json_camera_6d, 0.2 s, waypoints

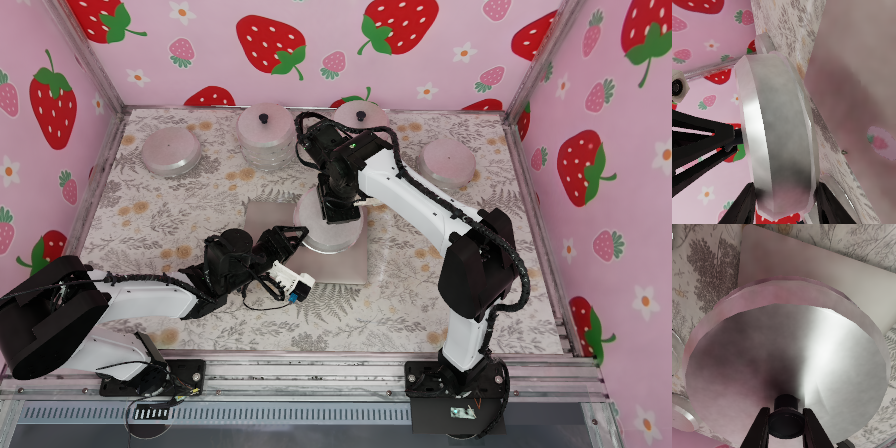R -10 -26 856, -18 32 93, 20 94 -28, 23. L -79 26 866, 68 -40 61, -42 47 78, 42. Camera 891, 2 -50 -87
{"right": {"position": [-0.010, -0.026, 0.856], "rotation": [0.962, -0.139, 0.234, 0.204, 0.937, -0.282], "gripper": 0.023}, "left": {"position": [-0.079, 0.026, 0.866], "rotation": [0.600, 0.784, -0.156, -0.416, 0.473, 0.777], "gripper": 0.042}}

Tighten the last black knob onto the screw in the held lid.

{"right": {"position": [-0.009, -0.026, 0.856], "rotation": [0.962, -0.139, 0.234, 0.204, 0.937, -0.282], "gripper": 0.016}, "left": {"position": [-0.079, 0.029, 0.868], "rotation": [0.604, 0.782, -0.153, -0.429, 0.481, 0.764], "gripper": 0.030}}
